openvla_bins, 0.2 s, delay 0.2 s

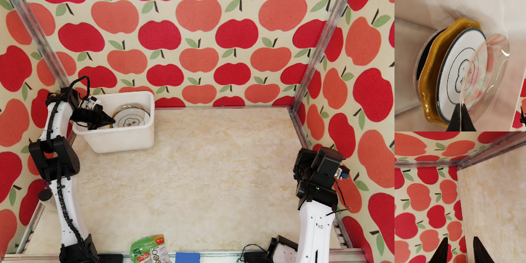R 361 79 763, 21 -36 91, -10 92 39, 32. L -375 -46 985, 67 15 72, 64 -62 -46, 3. Camera 858, -1 -64 -76

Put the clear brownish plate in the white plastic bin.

128 128 128 128 128 128 89 127 131 130 127 126 129 0
